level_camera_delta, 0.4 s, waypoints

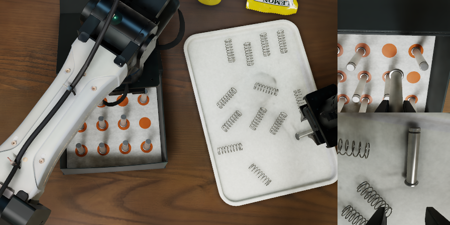R 363 802 181, -4 100 0, 38 1 -92, 29. L 3 720 232, 4 100 7, 100 -4 9, 10. Camera 872, 10 96 24, 99 -11 0

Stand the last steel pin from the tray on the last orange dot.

R509505497498500497501 L498505501499500501490
